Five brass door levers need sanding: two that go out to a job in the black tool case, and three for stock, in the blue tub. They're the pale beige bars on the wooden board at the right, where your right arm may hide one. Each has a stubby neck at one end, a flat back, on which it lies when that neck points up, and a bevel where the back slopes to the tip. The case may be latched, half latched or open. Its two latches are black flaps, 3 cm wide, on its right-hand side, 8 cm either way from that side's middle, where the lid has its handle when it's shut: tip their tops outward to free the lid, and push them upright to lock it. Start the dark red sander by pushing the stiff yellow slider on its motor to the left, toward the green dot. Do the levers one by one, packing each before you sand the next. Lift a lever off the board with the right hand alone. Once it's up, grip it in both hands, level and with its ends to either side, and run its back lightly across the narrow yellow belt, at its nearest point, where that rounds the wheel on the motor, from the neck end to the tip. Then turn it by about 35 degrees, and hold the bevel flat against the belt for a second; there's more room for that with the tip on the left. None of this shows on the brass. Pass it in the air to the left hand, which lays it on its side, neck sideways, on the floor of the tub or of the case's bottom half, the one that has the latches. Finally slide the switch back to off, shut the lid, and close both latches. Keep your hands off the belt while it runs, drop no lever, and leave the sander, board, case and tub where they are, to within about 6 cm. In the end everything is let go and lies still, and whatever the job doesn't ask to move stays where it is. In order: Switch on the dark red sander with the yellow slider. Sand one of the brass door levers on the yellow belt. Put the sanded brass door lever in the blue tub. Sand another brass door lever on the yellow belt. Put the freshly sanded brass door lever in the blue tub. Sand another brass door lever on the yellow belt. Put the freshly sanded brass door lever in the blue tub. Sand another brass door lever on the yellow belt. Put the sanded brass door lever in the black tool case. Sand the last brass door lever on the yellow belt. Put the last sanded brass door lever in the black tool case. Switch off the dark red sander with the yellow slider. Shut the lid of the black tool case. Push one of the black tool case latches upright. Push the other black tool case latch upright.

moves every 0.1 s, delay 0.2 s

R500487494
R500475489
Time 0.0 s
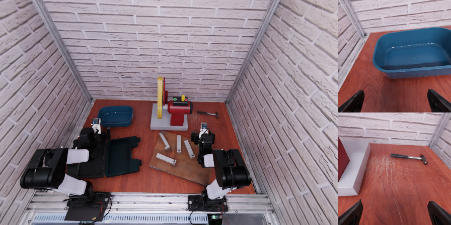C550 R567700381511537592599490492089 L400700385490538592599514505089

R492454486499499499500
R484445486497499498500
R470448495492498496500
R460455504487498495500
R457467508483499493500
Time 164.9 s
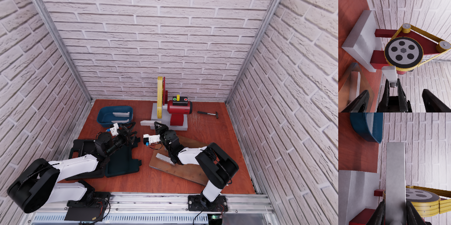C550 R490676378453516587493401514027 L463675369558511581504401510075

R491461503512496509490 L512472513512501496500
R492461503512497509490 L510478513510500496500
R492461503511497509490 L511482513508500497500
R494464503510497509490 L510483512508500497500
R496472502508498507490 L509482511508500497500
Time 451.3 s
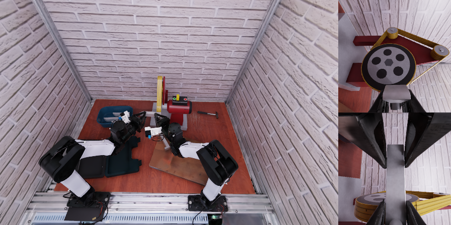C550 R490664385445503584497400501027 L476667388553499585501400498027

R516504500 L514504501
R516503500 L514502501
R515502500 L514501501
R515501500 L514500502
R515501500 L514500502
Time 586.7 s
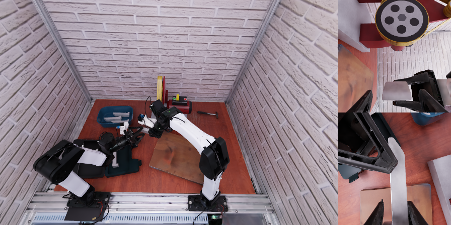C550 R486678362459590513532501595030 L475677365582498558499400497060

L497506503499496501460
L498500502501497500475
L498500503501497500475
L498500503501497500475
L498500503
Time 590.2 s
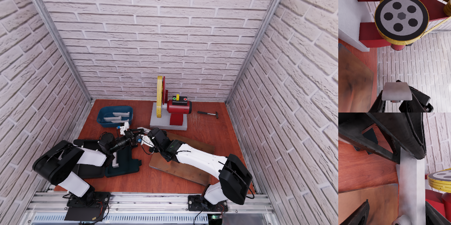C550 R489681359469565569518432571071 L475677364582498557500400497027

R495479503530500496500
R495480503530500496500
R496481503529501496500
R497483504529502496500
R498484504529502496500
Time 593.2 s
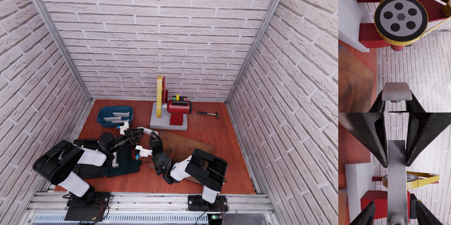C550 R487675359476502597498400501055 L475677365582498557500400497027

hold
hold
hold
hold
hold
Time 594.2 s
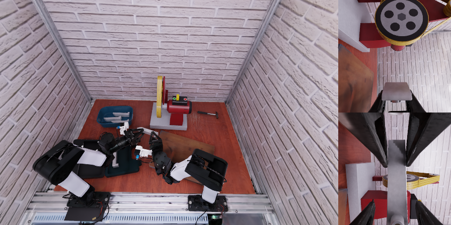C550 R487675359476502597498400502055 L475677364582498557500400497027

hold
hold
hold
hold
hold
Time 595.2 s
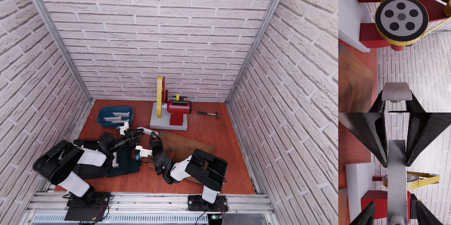C550 R487675359476502597498400502055 L475677364582498557500400497027

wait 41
R499500501
R497499502
R497499502
R497498502
R498497502
R498497502
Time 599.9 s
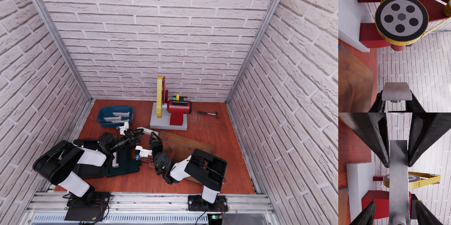C550 R487676359476503597497400502055 L475677364582498557500400497027

R498497502500500500460
R498497502500500500460
R498497502500500500464
R499498501500501500474 L501497500
R499498501500501500474 L501497500
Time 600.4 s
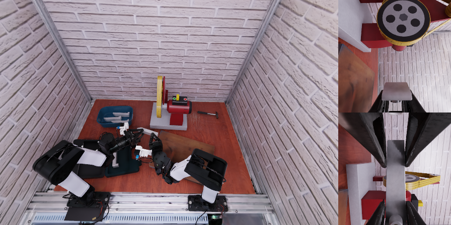C550 R487675359476502597498400502027 L475678365582499557501400498027

R499498501500500500474 L502497500
R499498501 L502497500
L501497501
L501497500
L501497500
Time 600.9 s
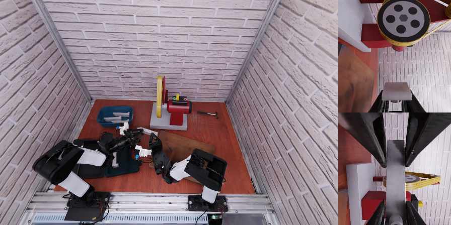C550 R487675359476503597497400502027 L474678365582499557500400498027

L501497500502501499540
L501497501501500499540
R501498500 L501498500501500500538
R501493500502500503490 L501507501498500502508
R501492500503500504490 L501508501497501502500
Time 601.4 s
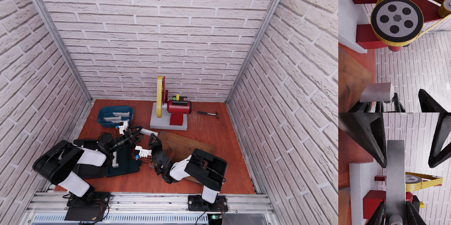C550 R487677360476505597494400504027 L474676365582495557498400494066

R501491500503500504490 L501509501497501502500
R501492500503500504490 L501509501497500502500
R501494500502500503490 L500510501497500502500
R500496500 L500511500496500502500
L500511500497500502500
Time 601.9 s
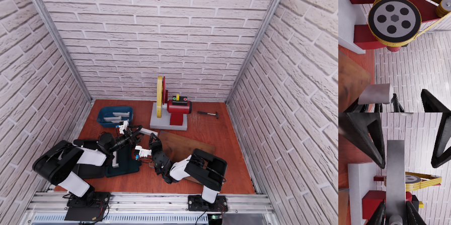C550 R487676360476504597496400503027 L475674365582494557497400493072

R502498503500499500490 L499509504497498502500
R504497506500497500490 L498506506497497502500
R502493513500493500490 L496498512498493501500
R501489520500491500490 L495491518499490500500
R498485523500488500490 L494485522500488500500
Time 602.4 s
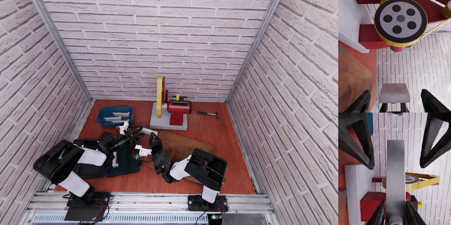C550 R487675361474502597498400501027 L475677366581498558499400497072

R494482523500486500490 L494482522501488499500
R489478523500484501490 L493482522501487499500
R488478520500484502490 L493484520500488500500
R489482513500487502490 L494487515500490500500
R490485509499488502490 L494487513500491500500
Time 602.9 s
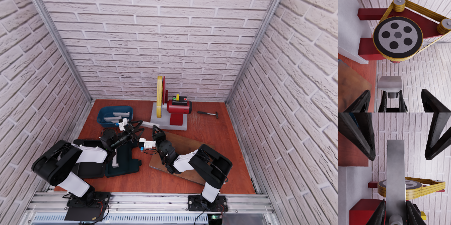C550 R489672372465503594496400502027 L473674374573499568500400499072

R491485507499489502490 L495488511501492499500
R492484508499491502490 L496488510501493499500
R495482509500493503490 L496487509501494499500
R495483507500494503490 L497488507501495499500
R496484506500494503490 L497488507502495499482
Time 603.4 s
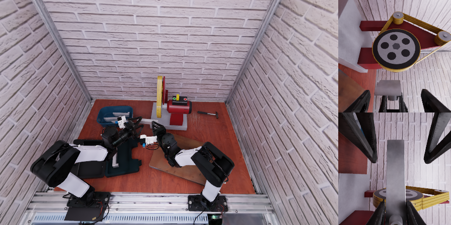C550 R486670377455504589495400502027 L472672378567501575501400500072

R497485507500495503490 L497487506502495499482
R497485508500495503490 L497486506502495499490
R497486506500496503490 L498487505502496499500
R497488503499497503490 L498488503502497499500
R497491501499498502490 L498489501502498498500
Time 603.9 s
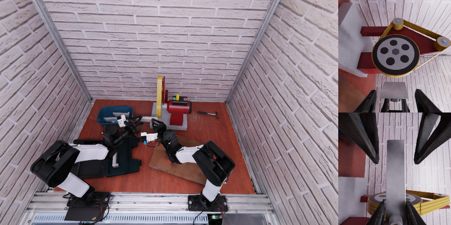C550 R486668380450503586495400501027 L471671381563502578502400501054

R498493501499498502490 L498489500503499498500
R499491501 L499489500503499498500
R499490501499499503490 L499489500503499498500
R500490502 L499489500503500498500
R501491501 L499490500503500498500
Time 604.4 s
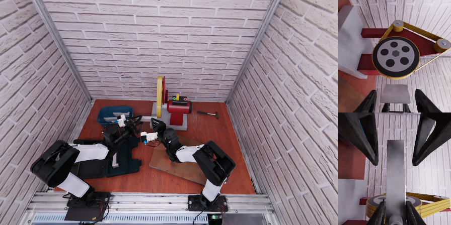C550 R485668380448504585495400502027 L471671382562502579502400501054

R502492500 L500492500
R502494499 L500495500
R501496499 L500497500
hold
hold
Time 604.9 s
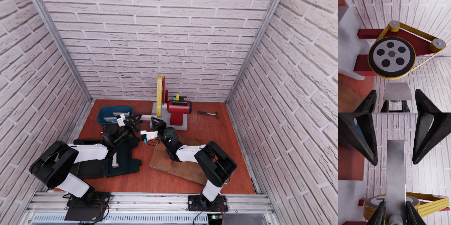C550 R485666380448503585498400503027 L471669382561499579500400499054

hold
hold
hold
hold
hold
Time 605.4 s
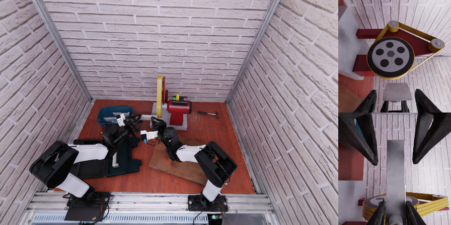C550 R485665380448503585498400502027 L471668382561499579500400498054

hold
hold
hold
hold
hold
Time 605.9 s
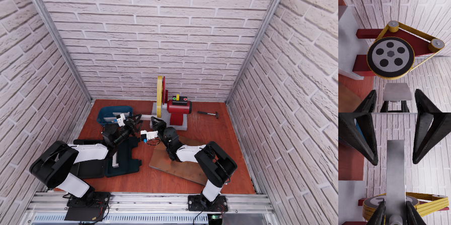C550 R485665380448503585498400502027 L471668382561499579500400498054

hold
hold
hold
hold
hold
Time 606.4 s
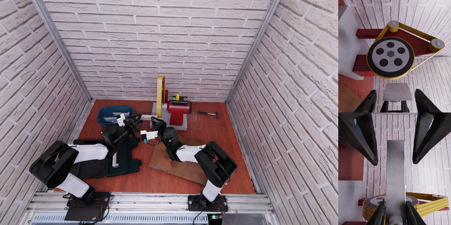C550 R485665380448503585498400502027 L471668382561499579500400498054

hold
hold
hold
hold
hold
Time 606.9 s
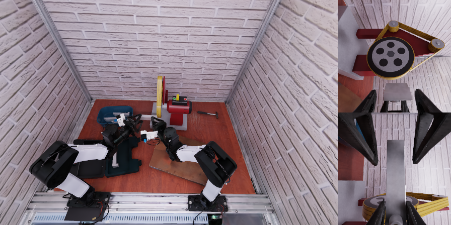C550 R485665380448503585498400502027 L471668382561499579500400498054

hold
hold
hold
hold
hold
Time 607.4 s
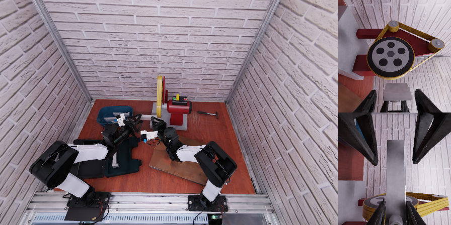C550 R485665380448503585498400502027 L471668382561499579500400498054

hold
hold
hold
hold
hold
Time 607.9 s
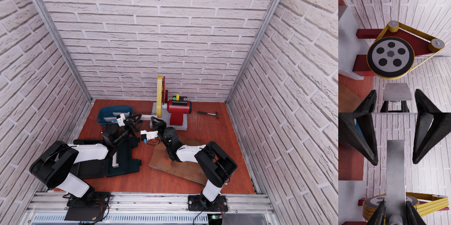C550 R485665380448503585498400502027 L471668382561499579500400498054

hold
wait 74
L500500500500500500460
L500500500500500500460
L500500500500500500466
L500500500500500500475
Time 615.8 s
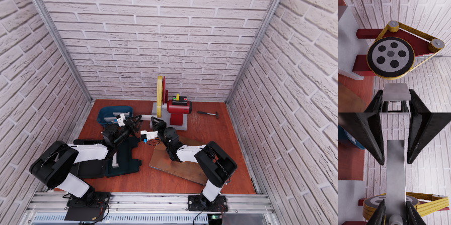C550 R485665380448503585498400502027 L471668382561499579500400498035

L500500500500500500475
L500500500500500500475
hold
hold
hold
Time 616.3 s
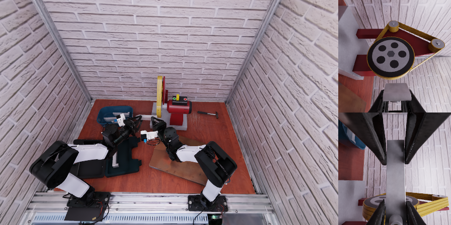C550 R485665380448503585498400502027 L471668382561499579500400499027

hold
R500500500500500500514
R500500500500500500510
R500500500500500500509
R499503501 L500498500
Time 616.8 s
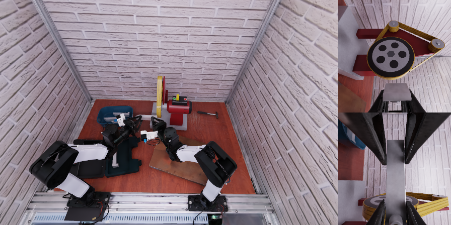C550 R485665380447503585498400502032 L471669382561499579500400499027

R500503501 L500498500
R499503501 L500498500
R497503502 L500498500
R495503504 L500498500
R494503505 L500498500
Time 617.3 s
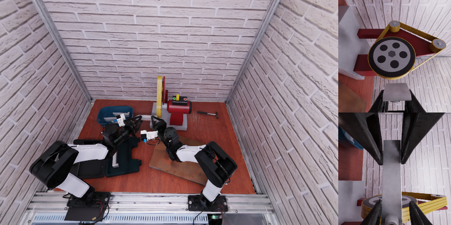C550 R485665380447502585498400502037 L471669382561500579500400499027

R495503505 L500498500
R495503505
R496503505
R496504505
R496504505499500499463
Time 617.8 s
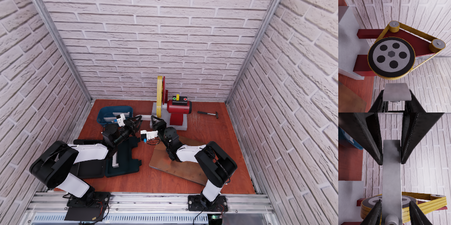C550 R485664380448502585498400501037 L471669382561499579500400499027

R496504504499500499463
R497502503500500500475 L501501499
R499502502500501500474 L502501498
R500502502500501500474 L503501498
L504501497
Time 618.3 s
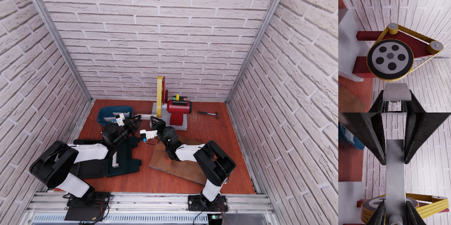C550 R484665381447503585498400502027 L470668382560498580500400498027

L504500497
L504500497500502501515
L504500497500502501515
L504500497500502500513
R501497499 L497501502
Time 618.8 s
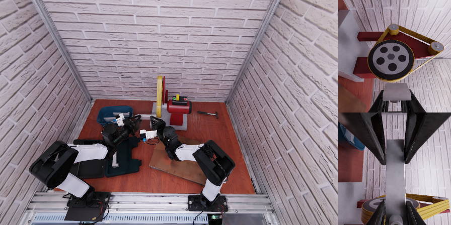C550 R484666382448503585498400502027 L470668382560499580500400499034

R500495498 L494501505
R500495498 L495501504
R499495498 L496501504
R499495498 L496501503
R500496498 L496501503
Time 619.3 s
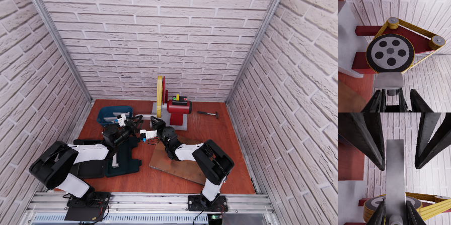C550 R484667382449504586497400503027 L472668380563499578500400498040

R499496498 L496501503
R499496498 L498501502
R500496498 L498501501
R500496498
R500496498
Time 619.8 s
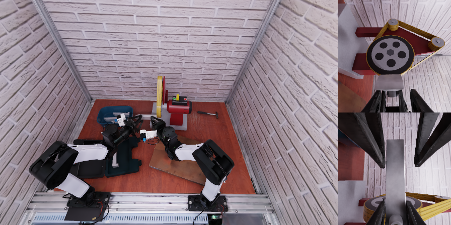C550 R484667382449504586497400503027 L472668381562499578500400498040

R500496499
R500496498
R500497499
R500497499 L500502501
R500498499 L499503501
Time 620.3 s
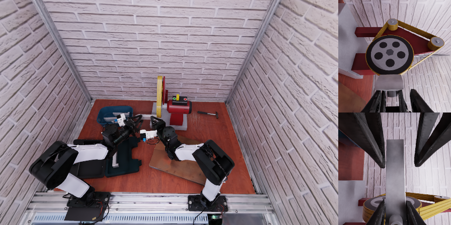C550 R484666382449504586497400502027 L472668381562498578500400498040

L499503501
L499503501
L499503501
L499503501
L499503501
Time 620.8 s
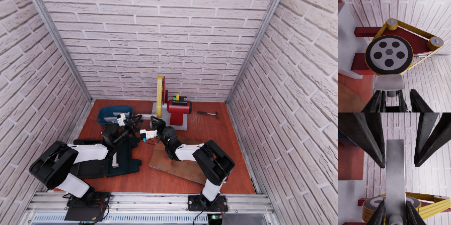C550 R484666382449503586497400502027 L472668381563498578499400498040

L499503501
L499503501
L499503501
L500503501
L499503501
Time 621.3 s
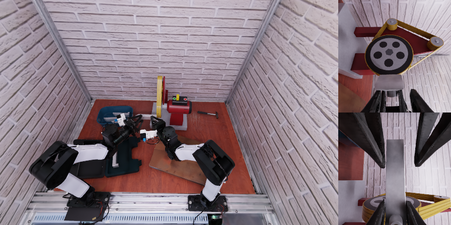C550 R484666382449503586497400502027 L472668381563498578499400498040

L499503501
L499503501
L499502501
L500502501
L500502501
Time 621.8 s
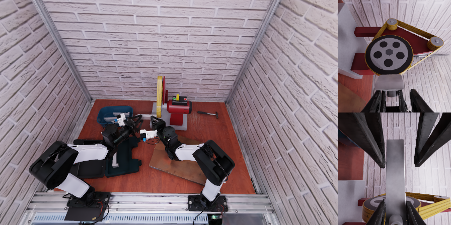C550 R484666382449504586497400502027 L472668381563498578499400498040

L499502501
L499502501
L499502501
L499502501
L499502501
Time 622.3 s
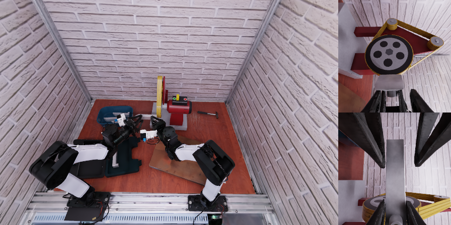C550 R485666382449504586497400502027 L472668381563498578499400498040

L499502501
L499502501
L499502501
L499502501
L499502501
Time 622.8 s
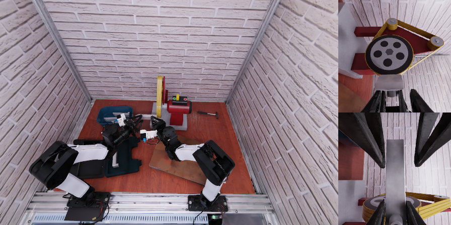C550 R485666382449504586497400502027 L472668381563498578500400498040

hold
L499502501
hold
hold
hold
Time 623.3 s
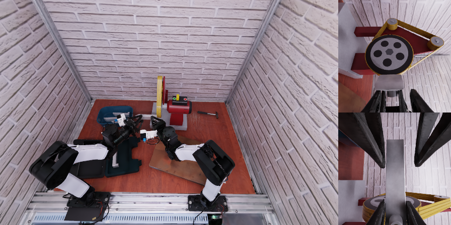C550 R485666382449504586497400502027 L472668381563498578500400498040

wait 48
L499502500
hold
hold
L499502500
L499502500
hold
L499502501
L499502500
L499502500
L499502500
hold
L499502500
L499502500
L499502500
L499502500
L499502500
L499502500
L499502500
L499502500
L499502500
L499502500
L499502500
L499502500
L499502500
L499502500
L499502500
L499502500
L499502500
L499502500
L499502500
L499502500
L499502500
L499502500
L499502500
L499502500
L499502500
L499502500
L499502500
L499502500
L499502500
L499502500
L499502500
L499502500
L499502500
L499502500
L499502500
L499502500
L499502500
L499502500
L499502500
L499502500
L499502500
L499502500
L499502500
L499502500
L499502500
L499502500
L499502500
L499502500
L499502500
L499503500
L499502500
L499502500
L499502500
L499503500
L499502500
L499502500
L499502500
L500503500
L500502500
L499502500
L499502500
L499502500
L500502500
L499502500
L499503500
L499502500
R502500498 L499502500499499501540
R505500497 L499503500499499501540
R507503497 L502501498500501501527
R512519504495505494490 L509493493503505499507
R511521506495506494490 L508494493502505499500
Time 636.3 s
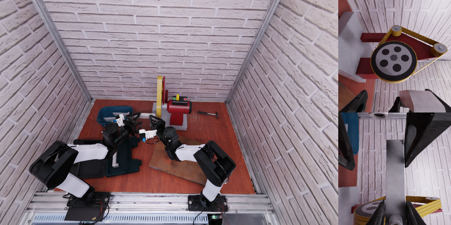C550 R483661380444497583503400498027 L469670383558501581501400501082

R511522507494507493490 L508494493502505499500
R511522507494507493490 L507494494502505499500
R511522507494507493490 L505494495502504499500
R511522507494506493490 L504494496502504499500
R510521508494506493490 L504495496502503499500
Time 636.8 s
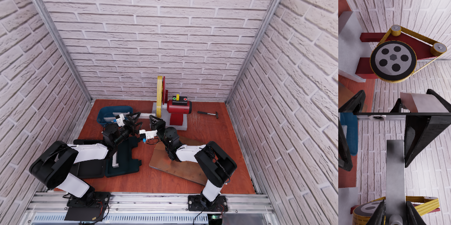C550 R483660379444496583503400497027 L470670383559501581501400500087

R509522507494506493490 L502495498
R506521505495505494490 L500495499
R504518504496503494490 L499495500
R502513503497502496490 L499495500
R500508502498500497490 L499495500
